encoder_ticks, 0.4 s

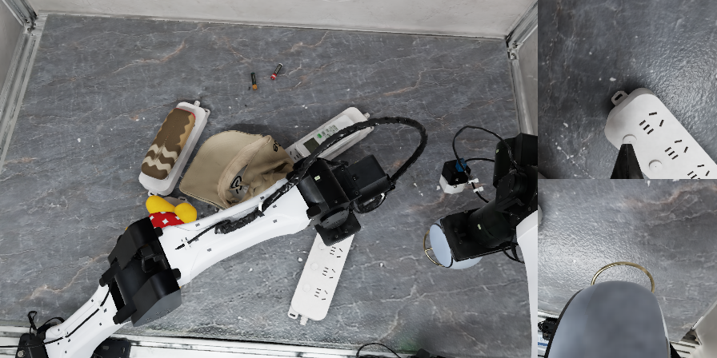R joints -11 81 68 -78 0 -28, 225 -351 144, 0 0 -100, 29 -96 0, 44. L joints -59 139 128 -65 0 2, 272 -151 67, 12 -20 -97, -88 -48 -1, 0. Camera 60 -44 841, 34 2 -94, 6 -100 0
1920,2967,2827,1162,2053,1729,44,1376,3633,3506,1308,2045,2073,0

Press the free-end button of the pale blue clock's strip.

1920,2967,2827,1162,2053,1729,39,1375,3653,3482,1320,2047,2077,0
